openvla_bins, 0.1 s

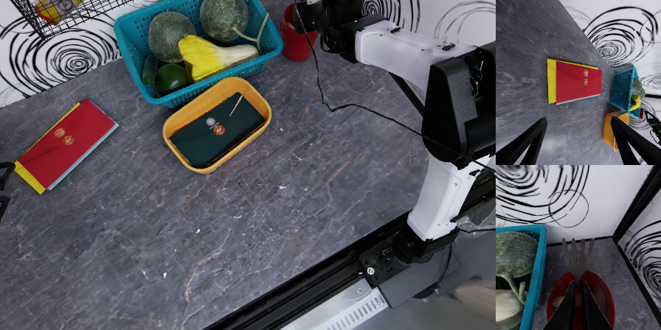R 128 -377 743, -27 -62 74, 95 -28 11, 9. L -485 39 633, 7 -49 87, 47 -75 -47, 92. Camera 743, 0 -30 -96

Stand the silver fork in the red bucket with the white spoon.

128 128 128 128 128 128 0 128 128 128 128 128 128 255
